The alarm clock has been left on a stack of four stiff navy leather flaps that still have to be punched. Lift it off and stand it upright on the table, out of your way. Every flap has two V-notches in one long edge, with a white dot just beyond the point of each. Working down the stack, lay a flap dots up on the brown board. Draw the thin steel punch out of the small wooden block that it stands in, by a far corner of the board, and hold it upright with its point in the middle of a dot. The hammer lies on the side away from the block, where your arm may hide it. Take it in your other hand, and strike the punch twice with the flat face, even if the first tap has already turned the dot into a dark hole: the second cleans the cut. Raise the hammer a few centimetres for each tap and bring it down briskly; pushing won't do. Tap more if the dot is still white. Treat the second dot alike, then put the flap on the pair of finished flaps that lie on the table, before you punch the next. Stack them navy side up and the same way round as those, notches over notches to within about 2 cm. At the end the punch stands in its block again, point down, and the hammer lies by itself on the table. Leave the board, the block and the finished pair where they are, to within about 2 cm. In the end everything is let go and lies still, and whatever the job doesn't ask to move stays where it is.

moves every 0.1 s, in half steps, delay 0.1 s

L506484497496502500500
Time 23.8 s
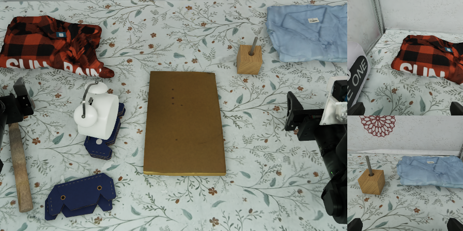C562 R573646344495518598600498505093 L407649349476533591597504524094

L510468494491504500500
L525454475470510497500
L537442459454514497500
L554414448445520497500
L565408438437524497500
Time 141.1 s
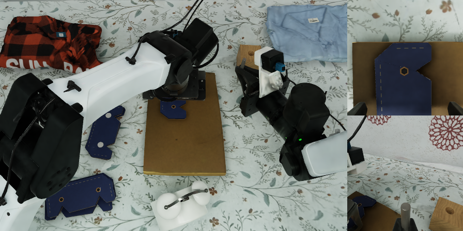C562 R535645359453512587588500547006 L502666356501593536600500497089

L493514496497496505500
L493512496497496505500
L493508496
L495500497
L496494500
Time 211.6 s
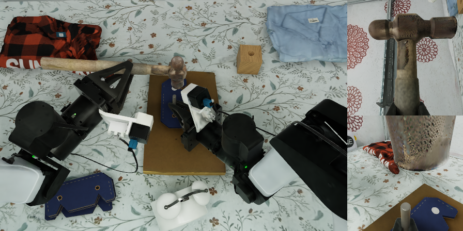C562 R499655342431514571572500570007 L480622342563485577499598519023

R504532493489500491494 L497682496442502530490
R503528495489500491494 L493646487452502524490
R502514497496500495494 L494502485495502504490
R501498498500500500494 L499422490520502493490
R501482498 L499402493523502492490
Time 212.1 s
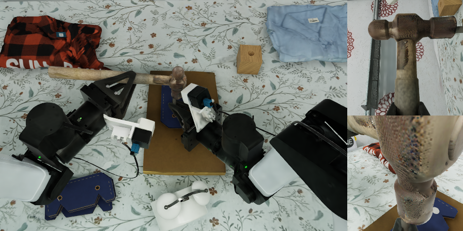C562 R499655342431514571572500570007 L481632343563495578495599510023

R501464498503500502494 L498388495524502490490
R501444498 L496390500518504492490
R500422500 L493402501512504495490
R494430527505498503494 L497456537499506502490
R489450556505494503494 L502502574490506506490
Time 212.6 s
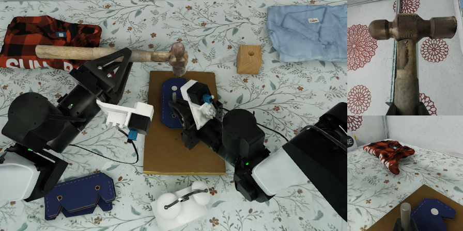C562 R499652342431516571572501570007 L481613343563480575501597524023

R491472594505496503494 L499532612487502507490
R497488613507498504494 L498552627483500506490
R495504582505496503494 L501562585483500506490
R492510551507494504494 L503554540487502502490
R491514511504492500494 L507542504490504501490
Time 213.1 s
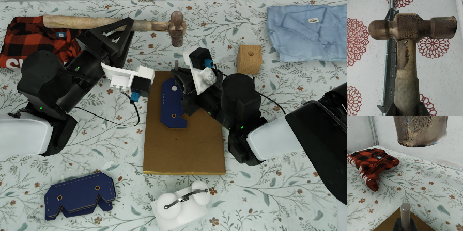C562 R500651361434514573574501567007 L480617362562484577498598521023

R489514496504492500494 L509534496493504501490
R490494494508494502494 L507520492496504500490
R491484495510494503494 L505512491
R491486495508494502494 L502510492
R491486495508494502494 L501512494
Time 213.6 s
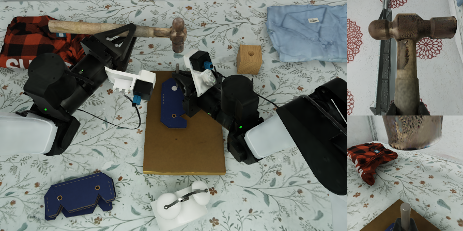C562 R500655362433516573574502568007 L481621363562486577498598519023

R491486495506494501494 L501512494
R491486495506496501494 L501512494496504500490
R493486496505496503494 L503510495
R495486497505498503494 L502506497
R495486497
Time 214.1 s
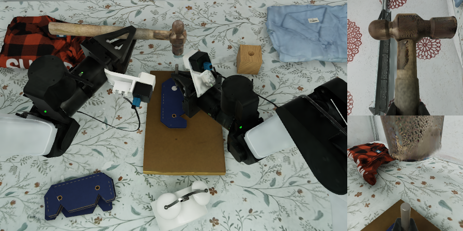C562 R500655362432515572573501569007 L481622362563487577498598518023

R497488498
R497492498
R498496499
hold
hold
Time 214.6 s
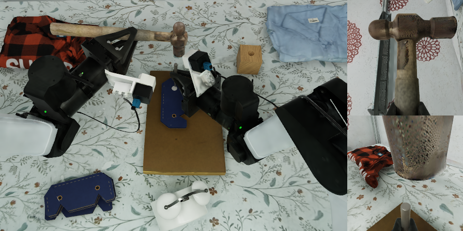C562 R499654361431513572572501569007 L481622362564487576498598518023

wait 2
R503538495488500493494 L499500502
R503574490477500487494 L498502503
R503574490477500487494
R504564493481500489494
R504558493481500489494 L499588497475500509490
R504558493481500489494 L496676495448500519490
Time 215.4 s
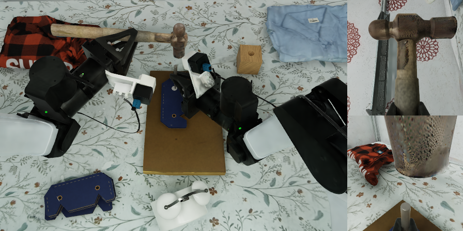C562 R499655361431514571572501569007 L481623362564488576498599517023

R504556493481500489494 L494658490451500518490
R504552493483500490494 L493604487464500515490
R502548492484500491494 L498484492500500504490
R501544494484500491494 L502394497528500495490
R503540495486500492494 L500382496531498494490
